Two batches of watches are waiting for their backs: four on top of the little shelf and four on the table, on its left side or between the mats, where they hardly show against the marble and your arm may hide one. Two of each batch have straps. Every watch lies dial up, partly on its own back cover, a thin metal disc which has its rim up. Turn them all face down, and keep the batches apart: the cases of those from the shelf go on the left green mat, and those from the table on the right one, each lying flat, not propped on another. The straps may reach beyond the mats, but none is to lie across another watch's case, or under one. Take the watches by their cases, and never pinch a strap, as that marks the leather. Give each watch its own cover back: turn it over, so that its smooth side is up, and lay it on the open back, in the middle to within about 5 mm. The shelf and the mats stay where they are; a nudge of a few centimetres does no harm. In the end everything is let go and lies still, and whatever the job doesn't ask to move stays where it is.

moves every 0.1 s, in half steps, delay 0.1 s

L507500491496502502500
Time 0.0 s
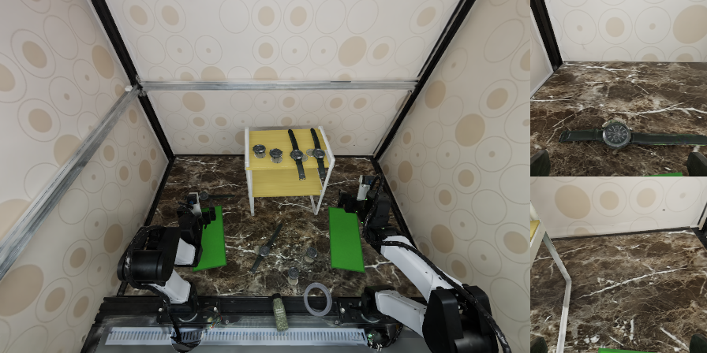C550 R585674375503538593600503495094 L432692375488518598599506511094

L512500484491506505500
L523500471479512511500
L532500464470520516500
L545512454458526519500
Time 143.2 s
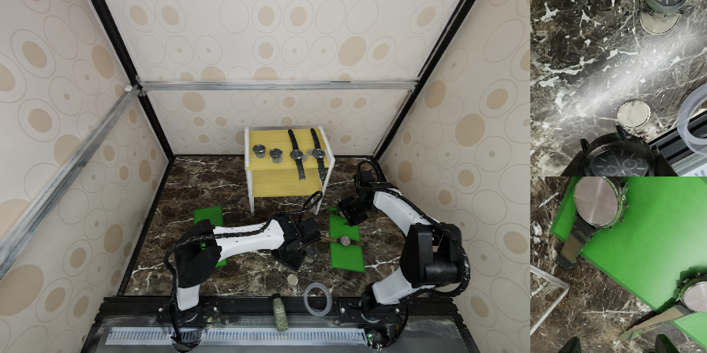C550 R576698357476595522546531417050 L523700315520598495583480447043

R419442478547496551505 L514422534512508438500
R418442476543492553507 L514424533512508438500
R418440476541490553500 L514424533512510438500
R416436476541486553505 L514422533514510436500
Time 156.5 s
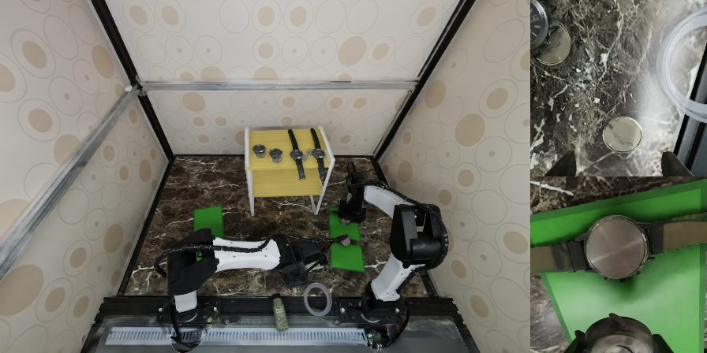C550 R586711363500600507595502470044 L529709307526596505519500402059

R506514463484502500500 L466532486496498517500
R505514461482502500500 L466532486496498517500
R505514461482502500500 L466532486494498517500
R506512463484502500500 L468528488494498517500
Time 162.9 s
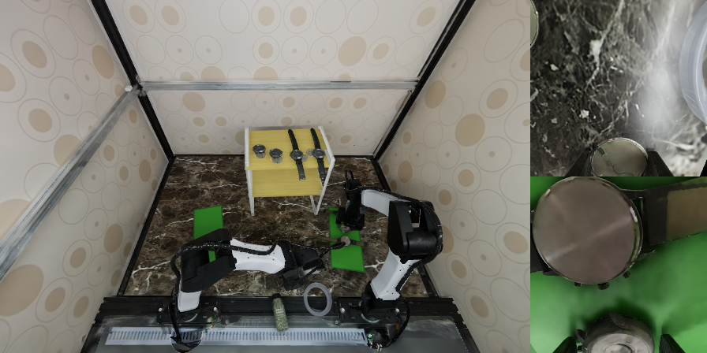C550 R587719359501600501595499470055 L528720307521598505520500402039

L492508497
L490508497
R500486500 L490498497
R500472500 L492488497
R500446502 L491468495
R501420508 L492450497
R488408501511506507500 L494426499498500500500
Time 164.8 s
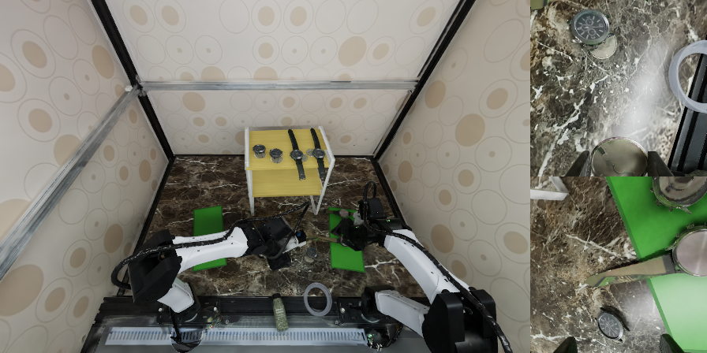C550 R568698338462586534572551452055 L520697317555584499532478408039

R426444487524508562500 L521406524495494440500
R426440487520502562500 L521404524494494438500
R424436487520498564500 L521398526494494438500
R424430489518494564500 L519398526496494438500
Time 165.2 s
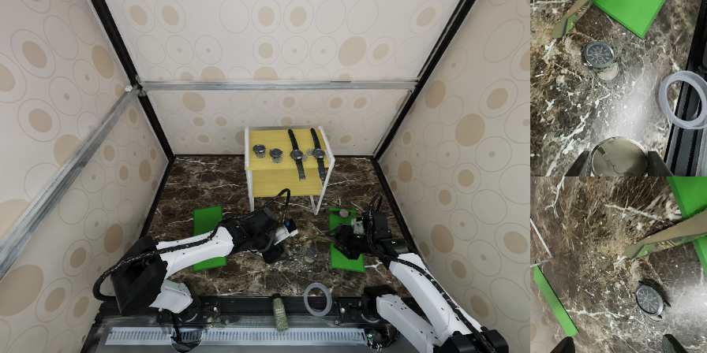C550 R559693333443570542554571454058 L519691322571570500533467411039

R424426489516490565500 L519396524496496438500
R424418491514486563500 L519398522496496438500
R427410493516482563500 L517396520498496438500
R429408493514478561505 L516398516500496437500
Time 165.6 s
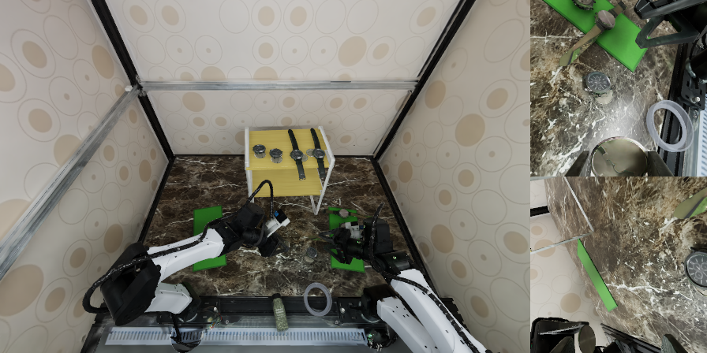C550 R549687330425551542534584458058 L519685325584554503531455416039

R431402494514474561505 L516396516502496437500
R436396500513468559500 L516396516502494437500
R440394503513464557500 L514394518504494435500
R448400504513458553500 L512392517504494435500
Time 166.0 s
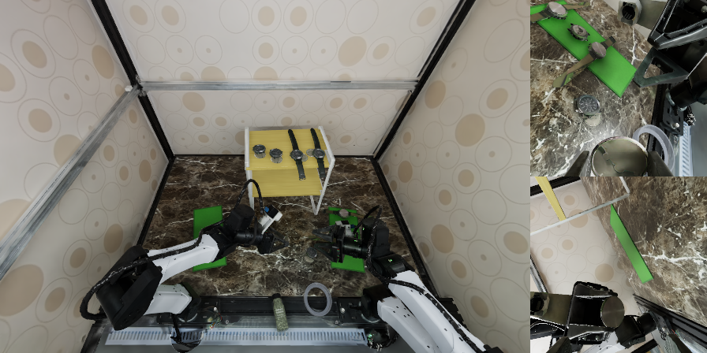C550 R541679330411531533515590458062 L519681328593535507527444422039

R454402502514454549500 L510392517506494435500
R460406501516450544500 L510398515506492437500
R466410500519450540500 L510402513509492438500
R476414499524462531500 L507406511512494448500
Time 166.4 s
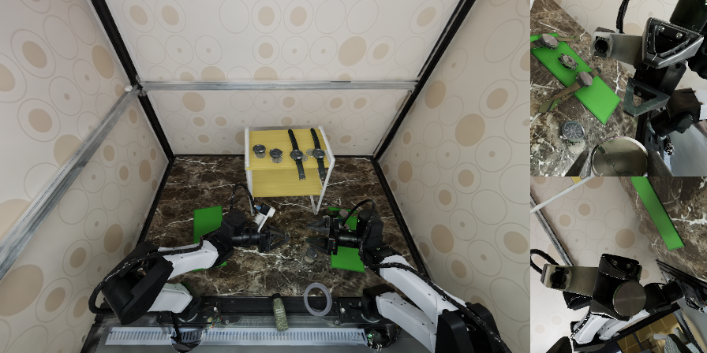C550 R534674331402514514506588452062 L519677330598515511518434427039

R480416498527470525500 L505406511514494452500
R481418496533476520500 L503408512514492454500
R480432500526478515500 L501418510513492456500
R478448499522484511500 L503426506511494462500
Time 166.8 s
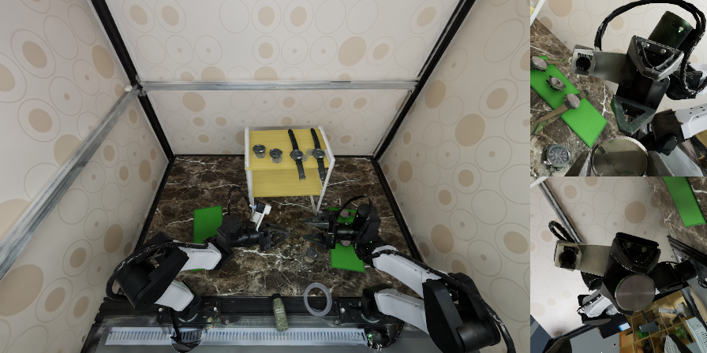C550 R532669332400505504503589455062 L520673332599500516512431429039

R477456497519488508500 L502426504514496468500
R477460497519492508500 L504426501515496472500
R480464502519496506500 L504434501513498476500
R485466506517498506500 L504444500512498480500
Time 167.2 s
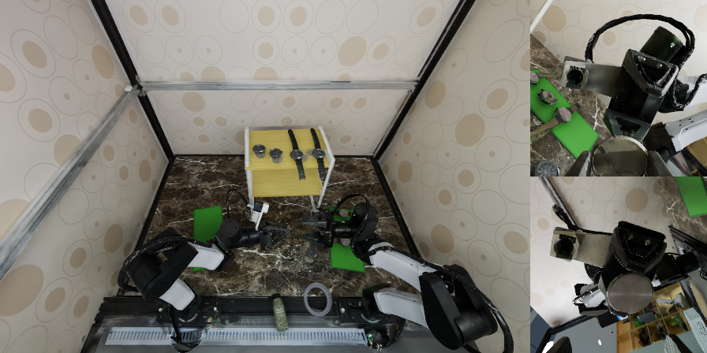C550 R529667330400503499503590457062 L520669332598492517507430429039

R491468509517500506500 L502450500512498482500
R493468511517500506500 L502452500514498484500
R495468511517500506500 L502454500512500486500
R495468509517500506500 L502458498513500488500
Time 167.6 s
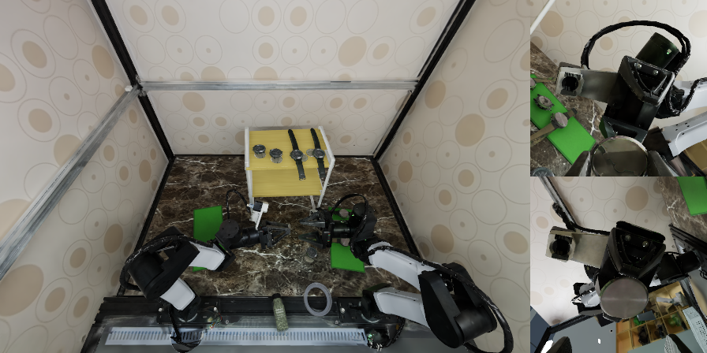C550 R529667330400503499503590457062 L520668332598490518506430428039

R495468509517500506500 L502460498511500489500
R495472507515500504500 L502466500511500491500
R497482504510500503500 L502470502509500493500
R498492502 L502478502505500495500
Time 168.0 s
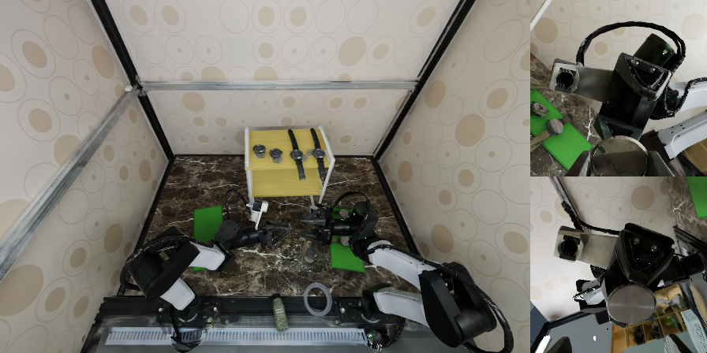C550 R528663331400501499502593463062 L521665332597486518504433426039

L500486502
L500494500
hold
hold
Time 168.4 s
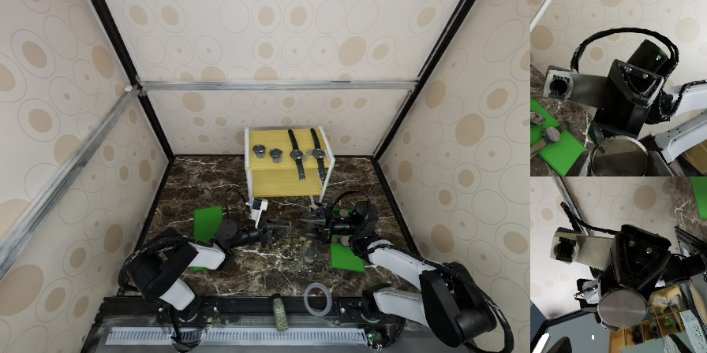C550 R528663331400501499501593463062 L521663332597484517502434425039

hold
hold
R494504499
R488506499
R478506503
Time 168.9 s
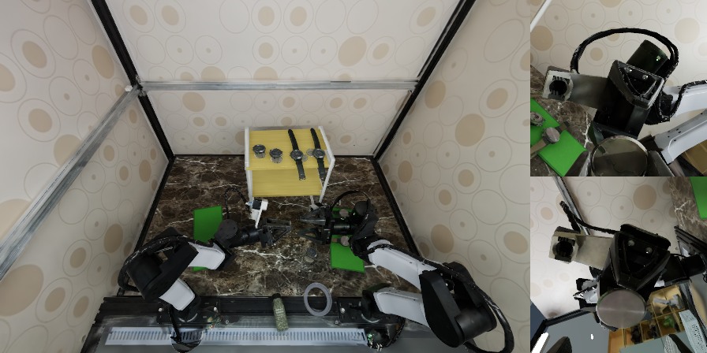C550 R527663331400501498502593464062 L521662332597484517502434425039

R476506505
R481502506
R483500508
R485498508
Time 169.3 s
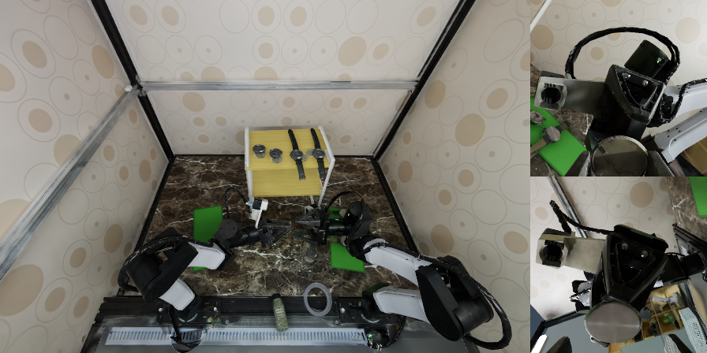C550 R524664331400502497503593463062 L521663332597485517503434425039

R483498508
R489498505
R489496505
R489496505
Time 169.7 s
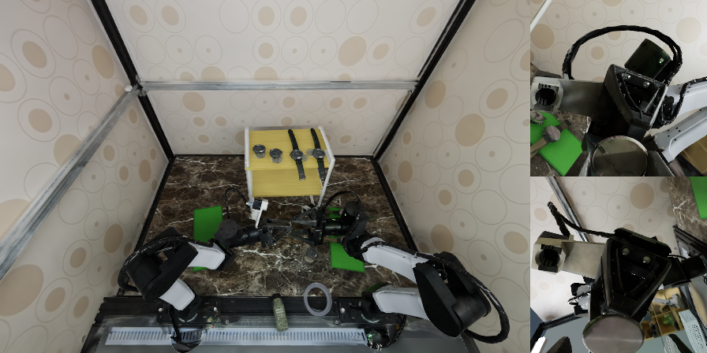C550 R521665331400502497503593463062 L521663332597485517503434425039

R491496505502502502495
R495498505502502502495
R499498504502502502494
R499498504
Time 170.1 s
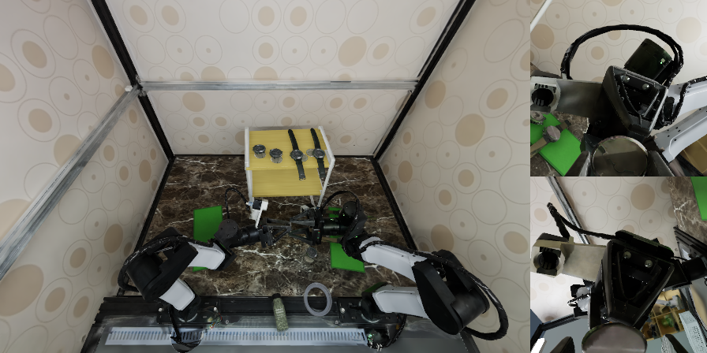C550 R520664331400502498502593463057 L521663332597485517503434425039

hold
hold
hold
hold
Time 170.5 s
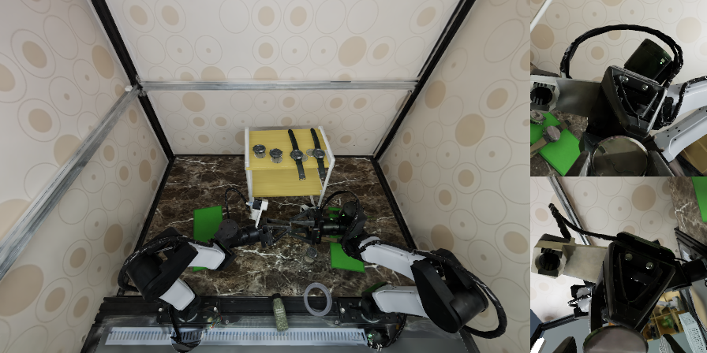C550 R520664332400501498502593464056 L521663332597485517503434425039

R500498500498502500495
R500500500498502498495
R500500500498500498494
R502500498498500498494
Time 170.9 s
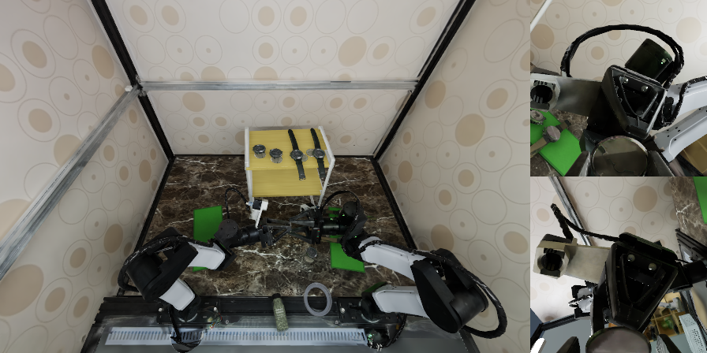C550 R520664332400501499501593464050 L521663332597485517503434425039

R502500498498500500494
R502500498500500500494
R502500498500500500494
R502500498500500500494
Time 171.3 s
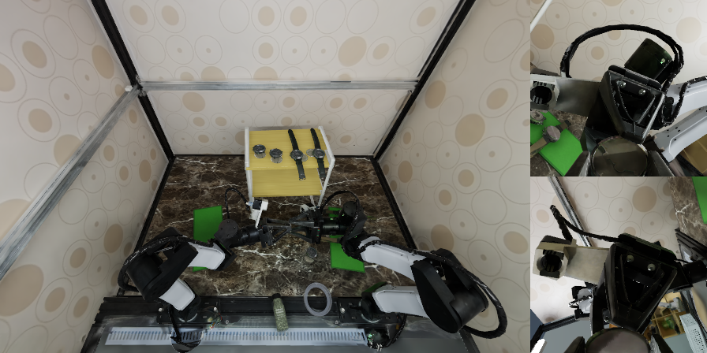C550 R520664332400501499502593464041 L521663332597485517503434425039

R502500498500500500494
R502500498500500500494
R502502498500500500495
R502502500500500500495
